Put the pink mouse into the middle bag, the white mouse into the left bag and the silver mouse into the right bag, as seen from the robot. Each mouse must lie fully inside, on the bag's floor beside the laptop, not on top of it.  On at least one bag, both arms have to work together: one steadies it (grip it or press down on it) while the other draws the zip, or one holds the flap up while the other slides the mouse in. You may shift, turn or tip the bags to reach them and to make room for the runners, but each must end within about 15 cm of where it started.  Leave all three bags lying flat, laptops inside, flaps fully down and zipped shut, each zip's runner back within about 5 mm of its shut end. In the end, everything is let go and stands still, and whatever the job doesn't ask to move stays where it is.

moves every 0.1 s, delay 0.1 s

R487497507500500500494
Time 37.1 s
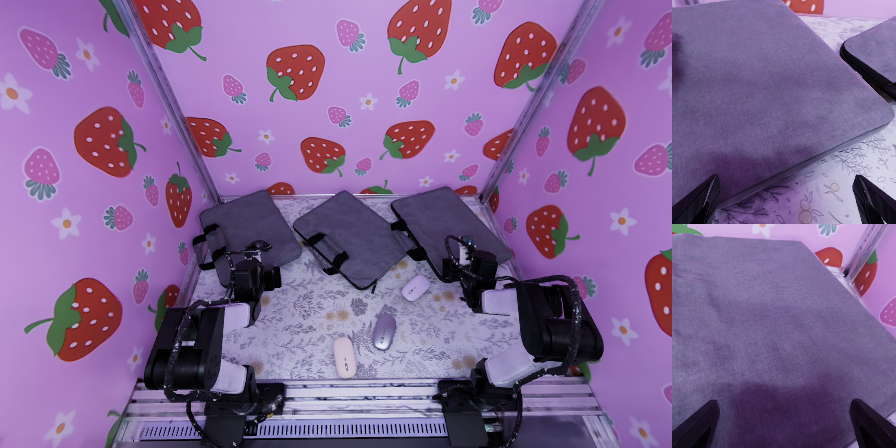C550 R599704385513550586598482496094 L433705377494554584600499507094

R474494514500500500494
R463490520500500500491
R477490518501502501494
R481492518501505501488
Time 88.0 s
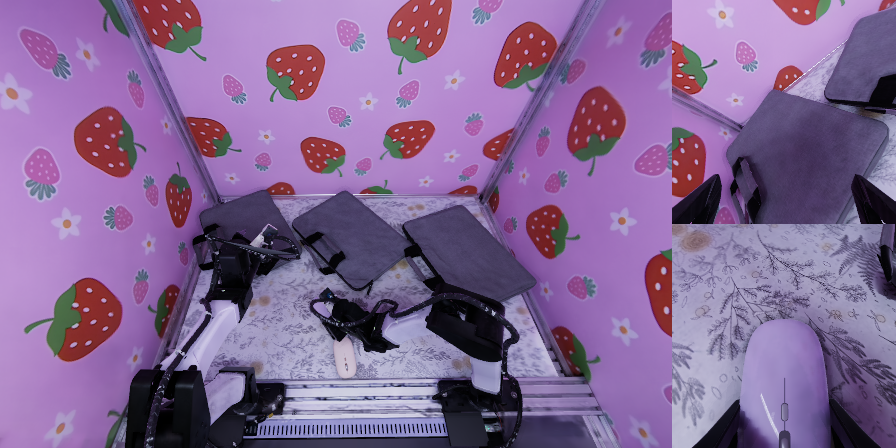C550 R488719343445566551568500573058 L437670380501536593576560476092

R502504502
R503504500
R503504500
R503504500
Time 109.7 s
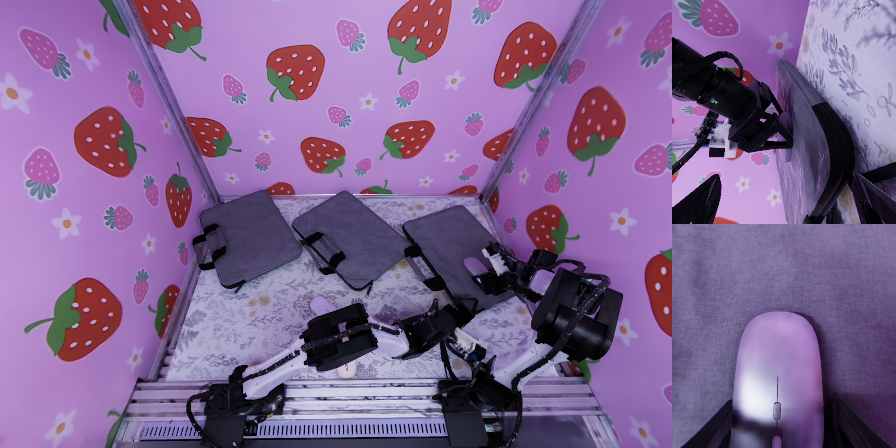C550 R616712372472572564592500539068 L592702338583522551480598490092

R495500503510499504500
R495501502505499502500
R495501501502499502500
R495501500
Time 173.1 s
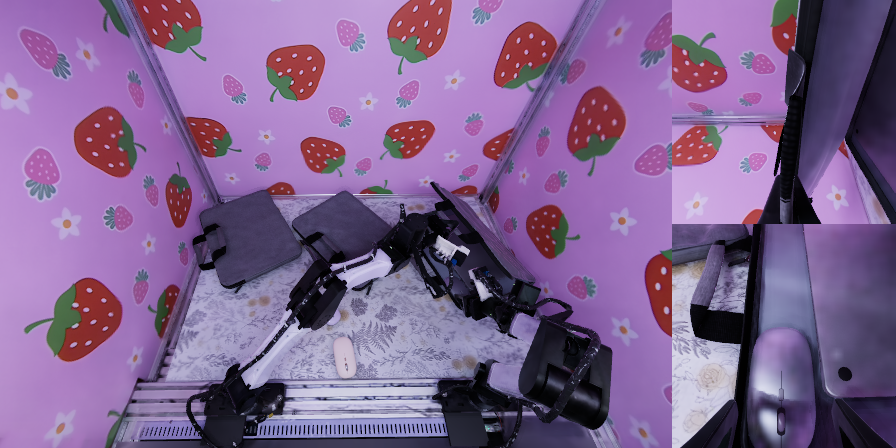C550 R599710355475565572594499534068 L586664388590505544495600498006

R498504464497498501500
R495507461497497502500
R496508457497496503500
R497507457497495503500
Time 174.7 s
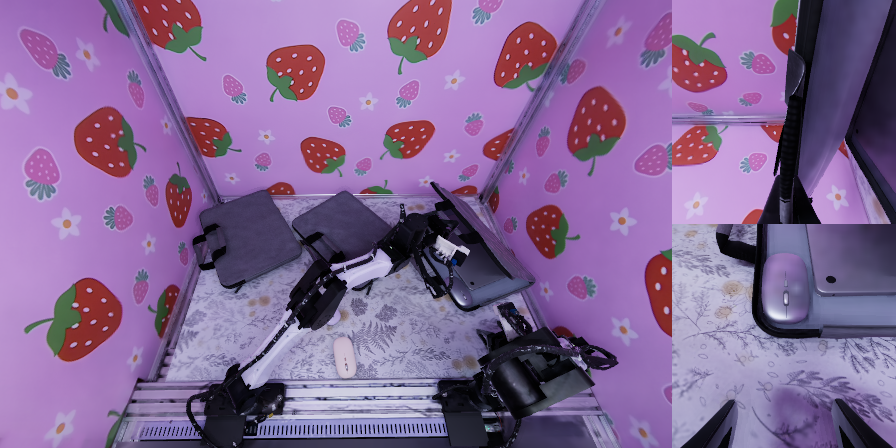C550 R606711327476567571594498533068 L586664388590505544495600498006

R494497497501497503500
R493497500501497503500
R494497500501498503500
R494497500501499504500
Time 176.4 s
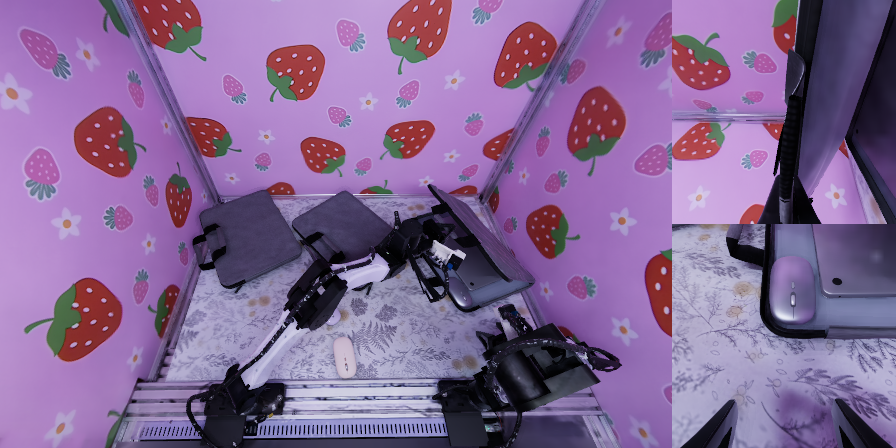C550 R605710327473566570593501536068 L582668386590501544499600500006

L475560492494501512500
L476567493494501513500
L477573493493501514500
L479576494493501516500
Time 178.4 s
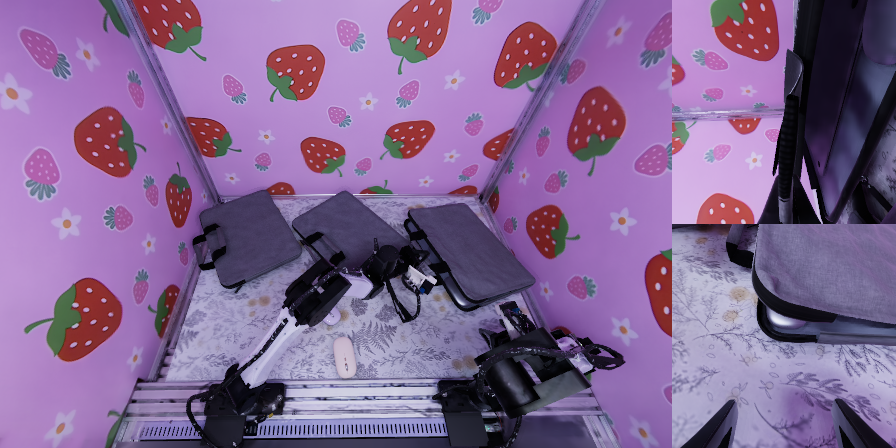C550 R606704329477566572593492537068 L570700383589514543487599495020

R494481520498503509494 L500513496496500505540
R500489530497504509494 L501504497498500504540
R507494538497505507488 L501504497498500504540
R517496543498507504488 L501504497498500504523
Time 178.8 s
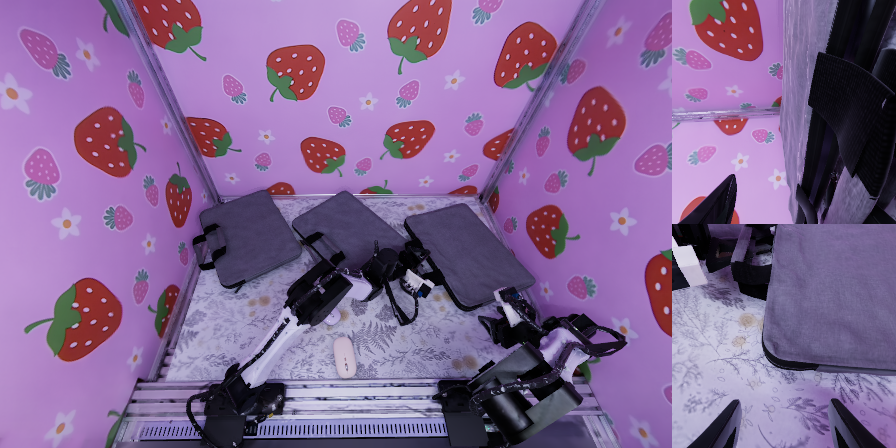C550 R603698337470565570591499541059 L570702383589516543485599493086

R524498545498508501488 L501502498498500503507
R526499547499508499488
R524498537500508497488 L501496500
R524497538501508497488 L501494501
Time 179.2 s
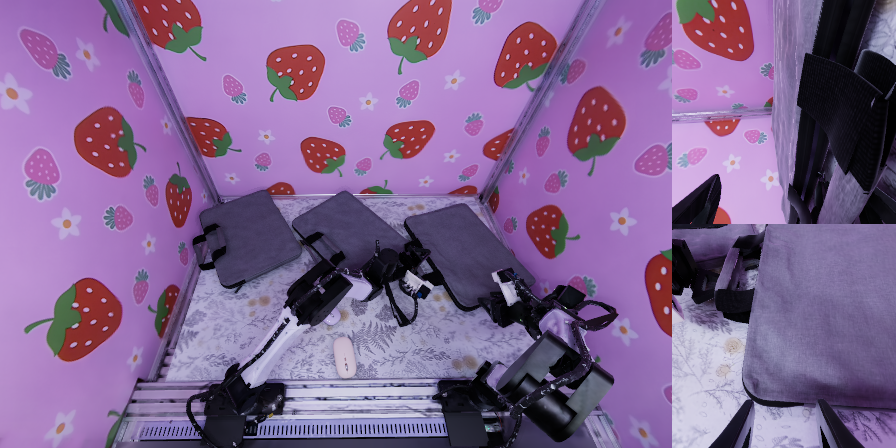C550 R606698349468566568592504539040 L569705382588521542482598490092

R524497540501507497488 L501492501
R523498547501505497488 L501491501
R521498537501505497488 L501491501
R521500537502505496488 L501491501
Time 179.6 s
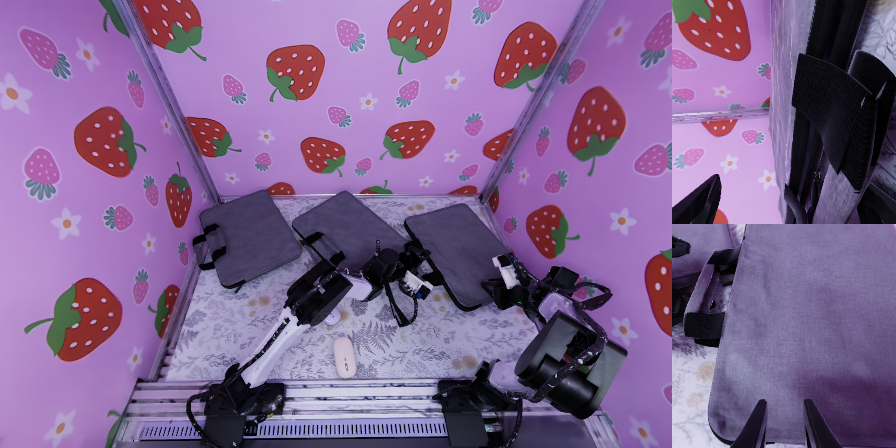C550 R611698361470566569593505537022 L569706382588521542481598490092

R521502539502505496488 L501491501
R519504540501504497490 L501491501
R516512529501504497493 L501491501
R513518517502504496495 L501491501
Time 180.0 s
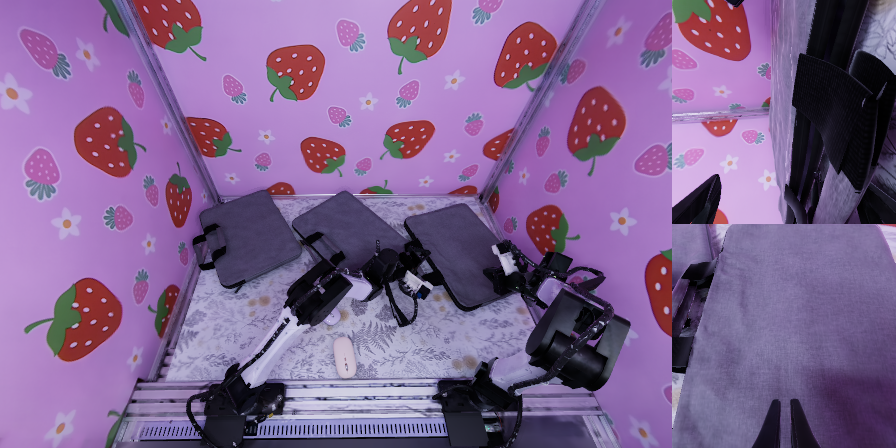C550 R614699371471566569593504535004 L569705382588521542481598490092

R509517509502504497500 L501493501
R506520505501503497500 L501495500
R504522503500502497500 L501498500
R504522502500502497500
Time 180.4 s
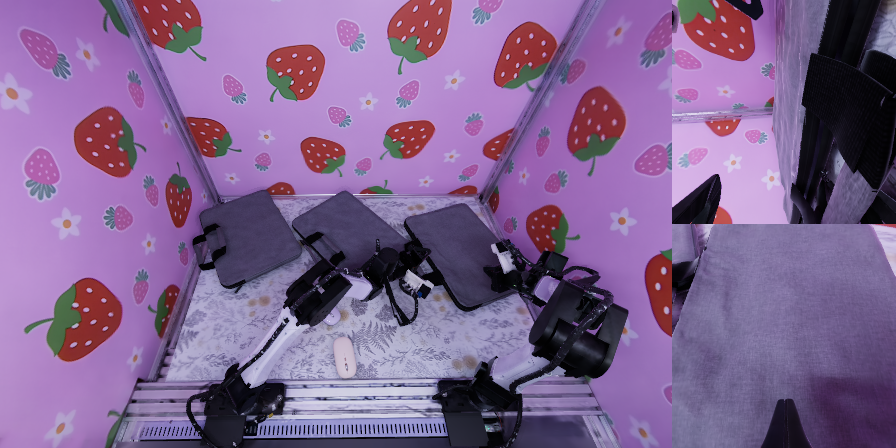C550 R616703372472565571594503534000 L570704382588520542482598491092

R503520501500502498500
R503518501500502498500
R503516501500502498500
R503516501
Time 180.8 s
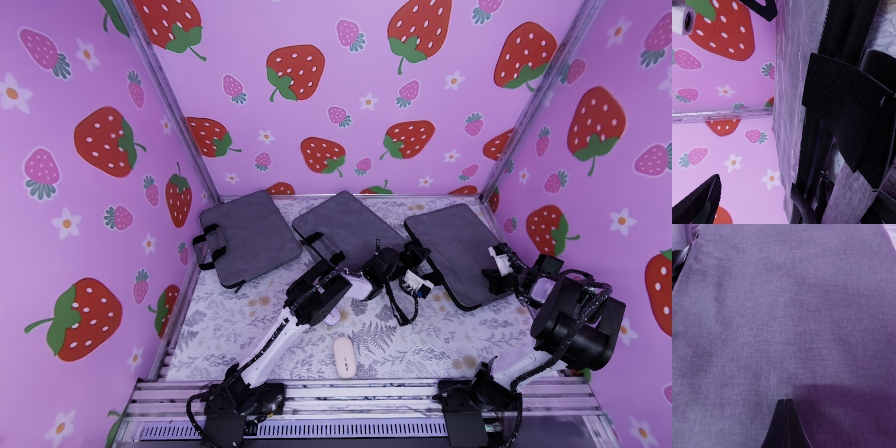C550 R616707373473565571594503534000 L570704382588520542482598491092

R502515500
R502515500
R502516499
R502515499
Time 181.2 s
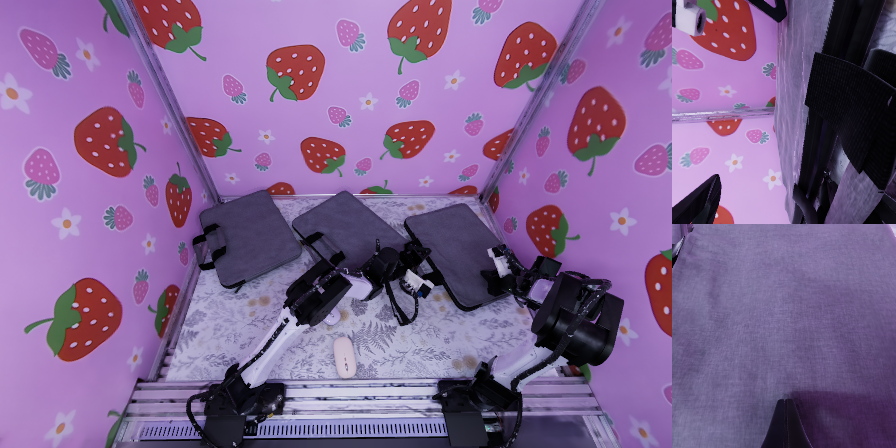C550 R616710373473565571594502534000 L570703382588520543482598491092

R502512499
R502509499
R502508499
R501509499
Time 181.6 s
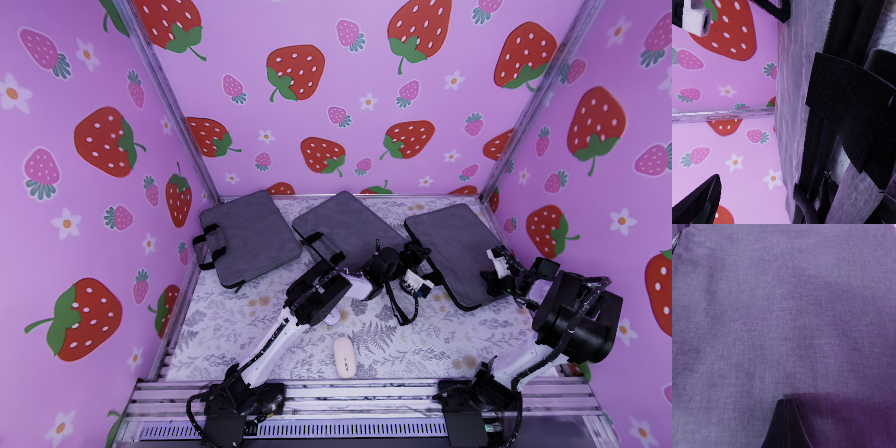C550 R616711373473565571594502534000 L570703382588520543482598491092

R501509498
R501508498
R501506499
R500506498
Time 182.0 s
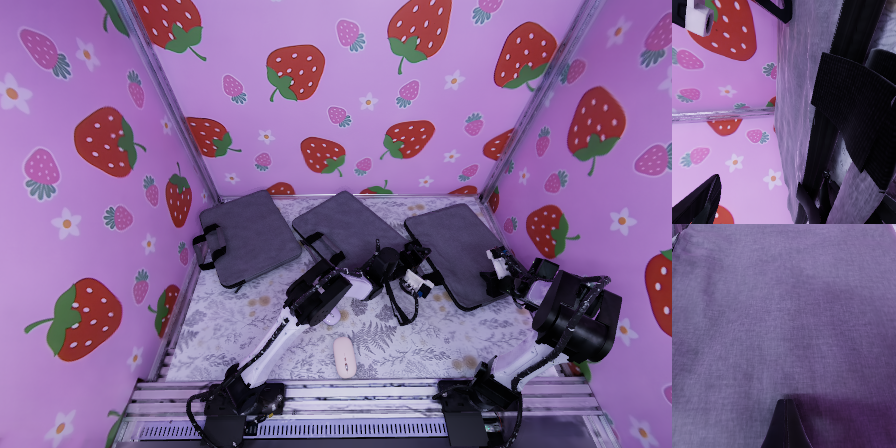C550 R616711373474565572594501533000 L570703382588520543482598491092

R500506497
R499506496
R499505496
R499505496
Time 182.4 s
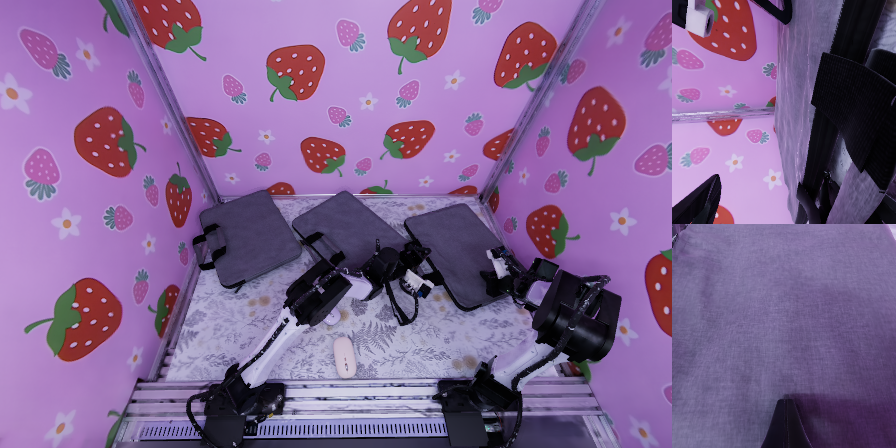C550 R617711374475564572594500533000 L570703382588520543482598491092

R499505496
R498505496
R498505496
R498504497
R499508496
R499512496
R500511494
R502511491
R504511488497501501500
R504511486497500501500
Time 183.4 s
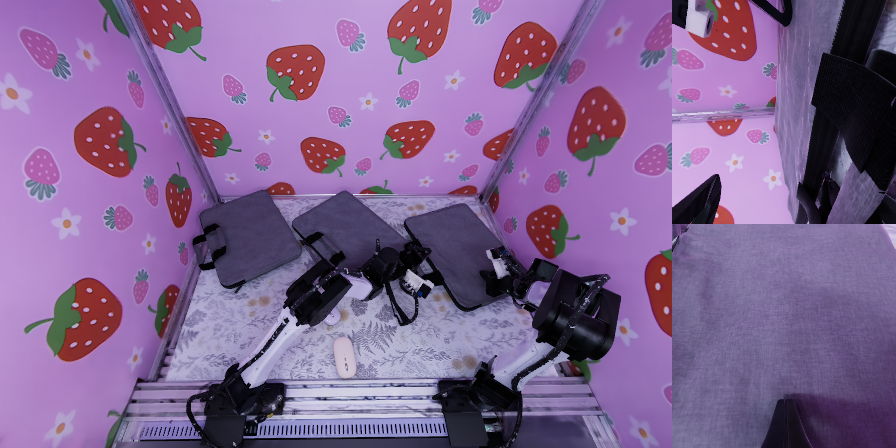C550 R617711374474563574594499534000 L570703382588520543482598491092

R504511486496500501500
R505511484495501501500
R505511483495501501500
R505511484495501501500
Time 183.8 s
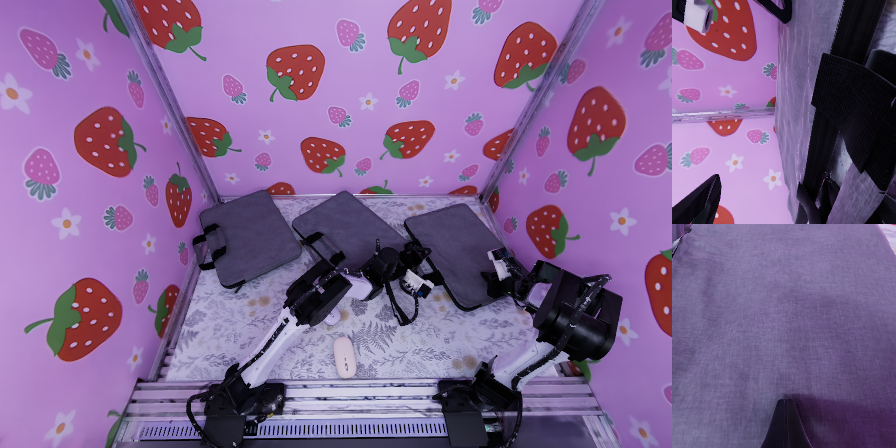C550 R617711373474561574594499535000 L570703382588520543482598491092

R504511485494502501500
R502511487494502501500
R502511488494502501500
R502511488494502501500
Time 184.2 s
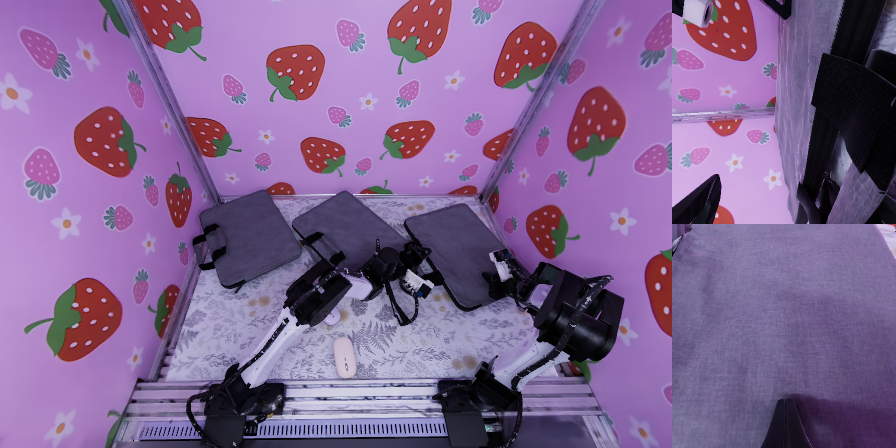C550 R618711373473561575594498535000 L570703382588520543482598491092

R502511488494502501500
R501511488494502501500
R501511488494502501500
R501511488494502501500
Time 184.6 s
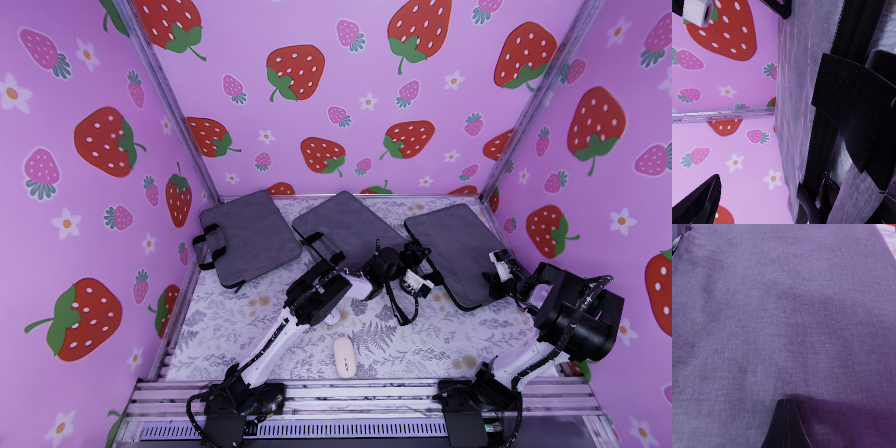C550 R618711372473561574594498535000 L570703382588520543482598491092

R501510488494502501500
R501510488494502501500
R501510488494502501500
R501511488494502501500
R501510488494502501500
R501507489494502501500 L500501500500500500494
R500503491494503502500 L500501500500500500494
R499500492494503502500 L500500500500500500488
R499496493494502502500 L500500500500500500488
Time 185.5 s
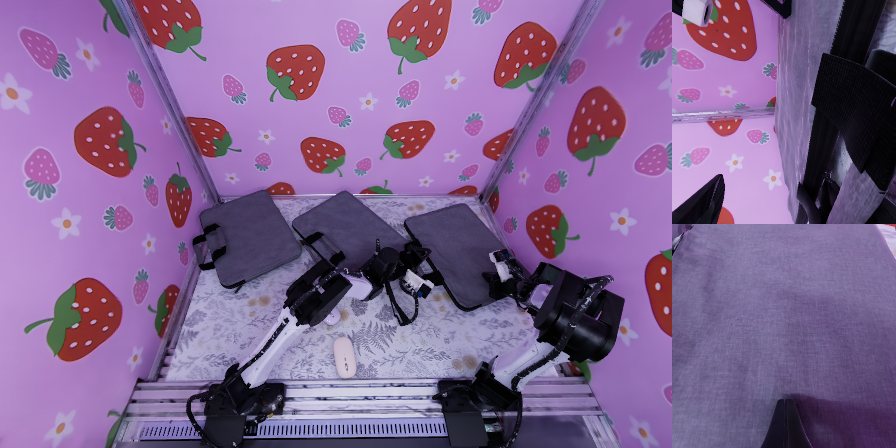C550 R618711372474562574594498535000 L570703382588520543482598491084

R498493495495502501500 L501499498500500500488
R498490498496502501500 L502496497500500500488
R497486501 L503497493500500500488
R499483504 L505497489500500500488
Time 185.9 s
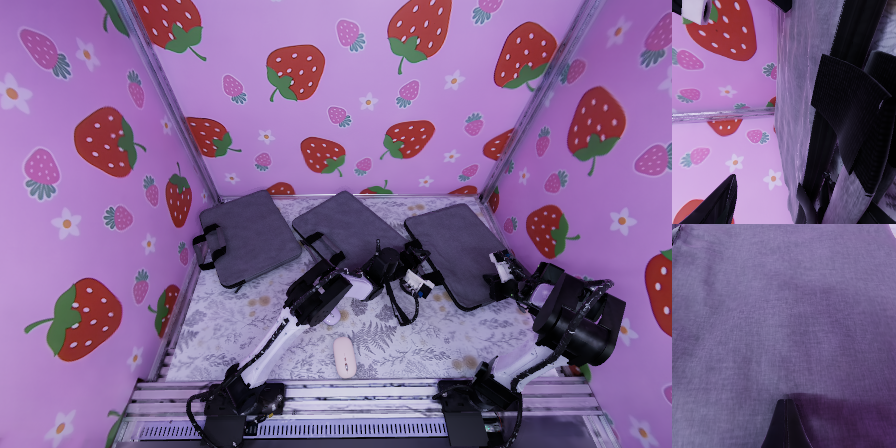C550 R618711370475566571595501533000 L570704382588520543482598491065

R499483506 L506495487501500499488
R500483507 L507493485501501499488
R500483508504499500500 L508491484501502498488
R500483509505499500500 L509489482501503497488
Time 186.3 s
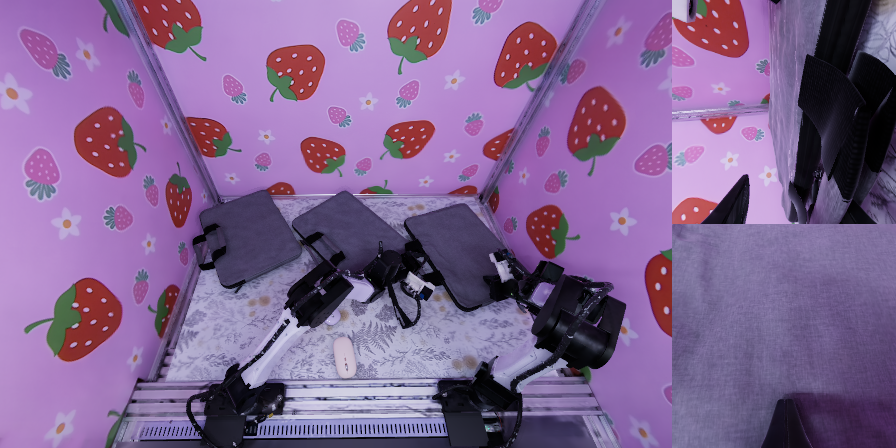C550 R618711369476569569595502531000 L570706381586523546479597490048

R500483509505498500500 L510486481501503496488
R499483509505498500500 L511484480502504496488
R499484509505498500500 L510482482502504495488
R500485509506498499500 L509481485502504495488
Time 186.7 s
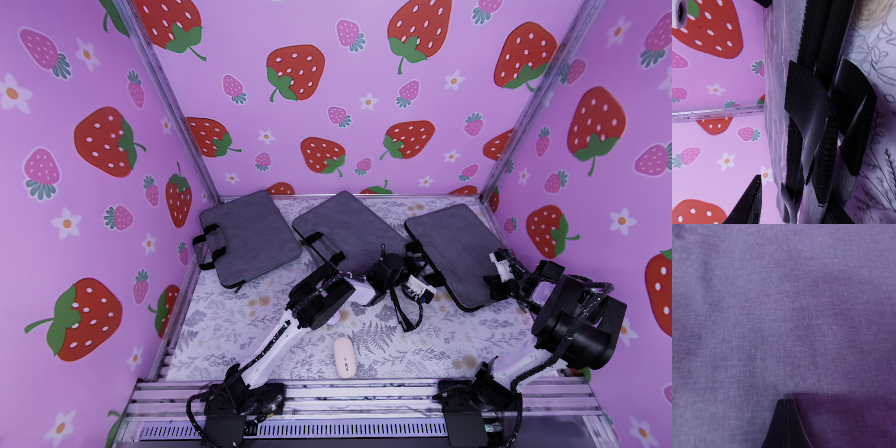C550 R617711369475569568595504531000 L571707379585524546478597489030

R501487509506498499500 L506481489502504495488
R502488508506499499500 L504482493501503495488
R502489508505499499500 L502482494501503495488
R502491507505499499500 L502483494501503495490
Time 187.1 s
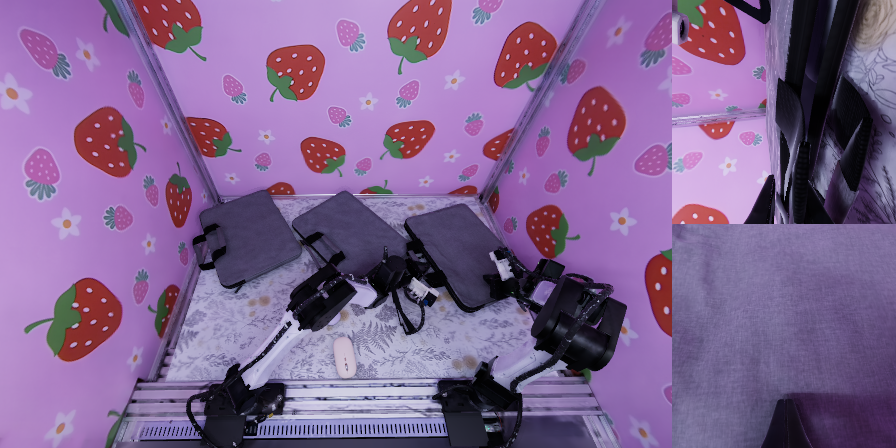C550 R617710369475568568595504531000 L572707377586523545479597490012

R502493506504499498500 L502484495501502496493
R502495504503499499500 L502489495500502497495
L501498495498502499495
R500504498 L500508496497501501495
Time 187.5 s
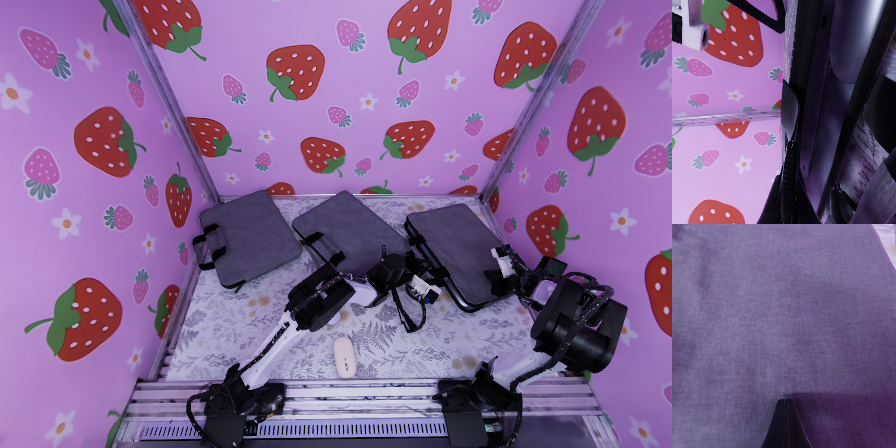C550 R618706371475565572595501533000 L573700377588517545484598494006

R500505498 L500509496497501502495
R500505498 L500509496497501502495
R500505498 L500509496497501502504
R500505498 L500508497497501502500
R500505498 L500508497497501502500
R500504498 L500508497497501502500
R500504498 L500508497497501502500
R500504498 L500508497497501501500
R499504498 L501509495497501501500
R499504498 L503509493497501501500
R499503498 L504510491497501501500
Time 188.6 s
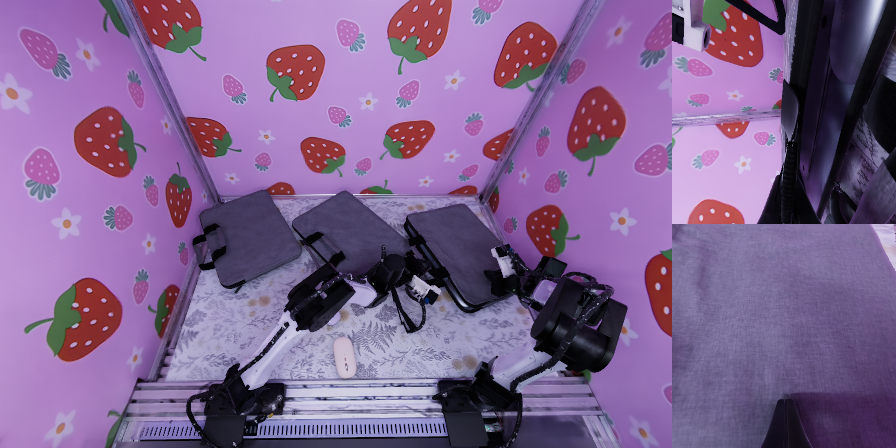C550 R618707372474565572594501533000 L573701377588517545484598494006

R500503498 L505511489497501501500
R500503498 L506511487497501501500
R500503498 L507512486498501501500
R499503498 L506511487498501502500
R499503498 L506511488497502502500
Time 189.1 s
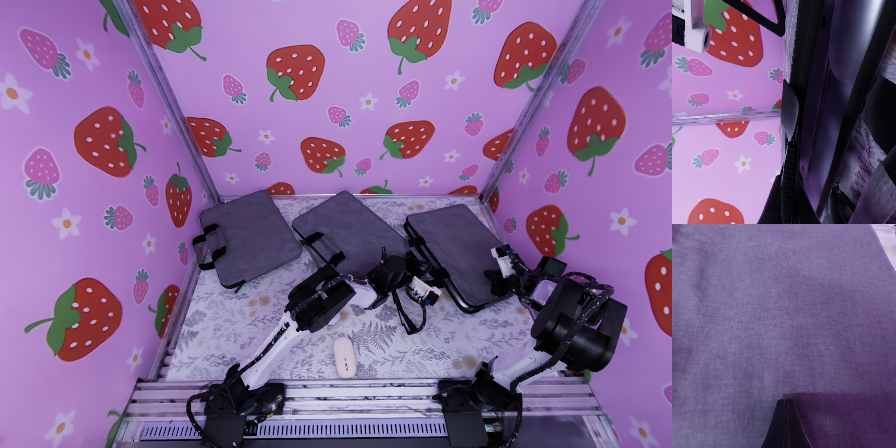C550 R618707372474565571594501533000 L573701376587517546484599494006

R500503498 L506511489497502502540
R500502498 L506511490498502502540
L504506494501501501540
R500494502503500498500 L498498509505497500540
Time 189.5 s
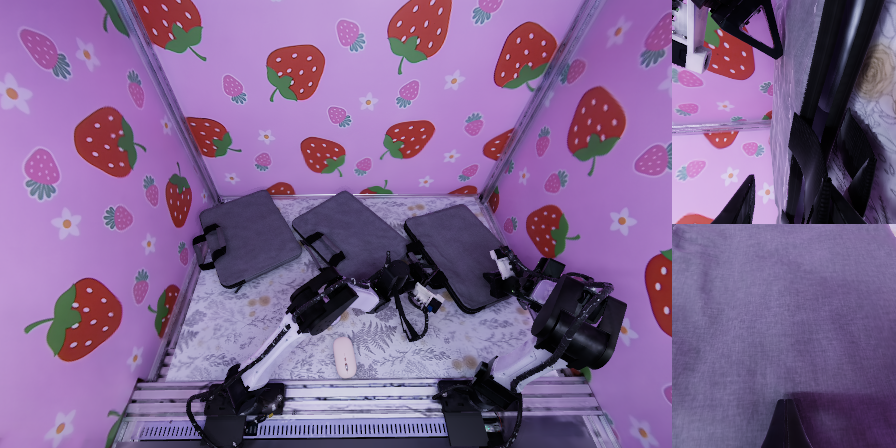C550 R617709370474568569595504532000 L576704368590522538482597487052

R501493503504500498500 L494497516506495500540
R502492504504500498500 L494497516506495500522
R503490506504500498500 L495497515506495500506
R503490506504500498500 L497497511505496499500
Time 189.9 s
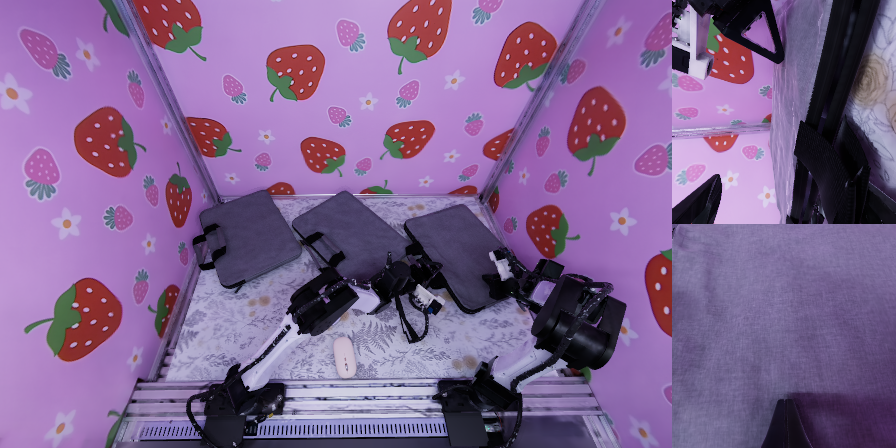C550 R617710370474568569595504532000 L575704370589521540481598489092

R502492505503500498500 L500498506503498499500
R502494504 L502499502
R501497502 L502502500
R501498502 L501504500
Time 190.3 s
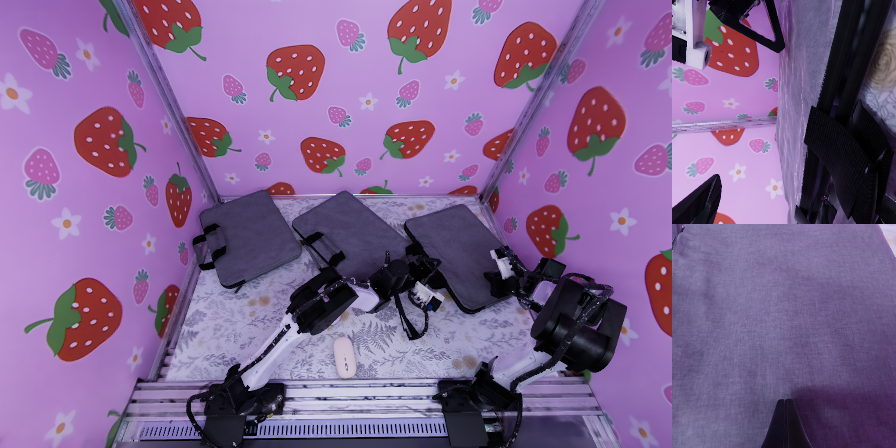C550 R617708371475566571595501532000 L575702372589519543483598492092

R500499501 L501505499
L501505499
L500502499
hold
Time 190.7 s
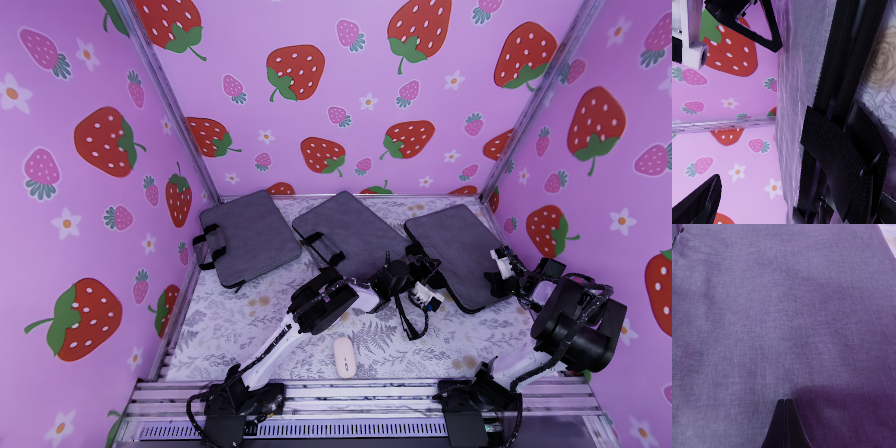C550 R617708371475566571595501532000 L575704372588519543483598492092

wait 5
R500503501 L498500507500496501500
R500506501 L496501514499493501500
R500508501 L495501520499490501500
R500512500 L494502525499488501500
R499516499 L492505527498487502500
